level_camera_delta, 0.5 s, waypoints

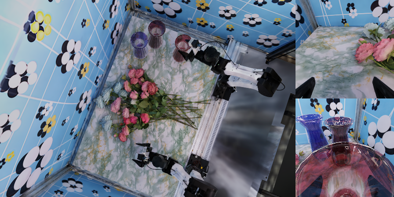R 211 1032 375, -79 25 56, 58 0 81, 72. L -74 1127 -262, -92 35 19, 22 6 97, 93. Camera 1210, 0 100 6, 100 0 0

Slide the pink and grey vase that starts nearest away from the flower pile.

R516492517507506509490
